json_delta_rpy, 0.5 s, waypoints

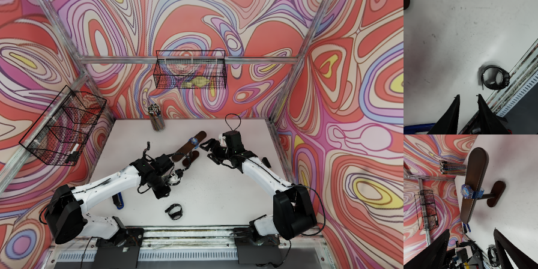R 342 -82 198, 45 73 -51, -19 -49 -85, 74. L 173 111 100, 0 -17 -99, -84 -54 9, 29. Camera -125 -61 899, 63 0 -78, -1 -100 0

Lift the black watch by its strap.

{"right": {"position": {"x": -7.2, "y": -2.8, "z": 24.4}, "rotation": {"roll": 8.4, "pitch": -3.7, "yaw": -1.2}}, "left": {"position": {"x": -16.7, "y": -6.0, "z": 6.2}, "rotation": {"roll": -0.4, "pitch": 2.2, "yaw": 2.5}}}
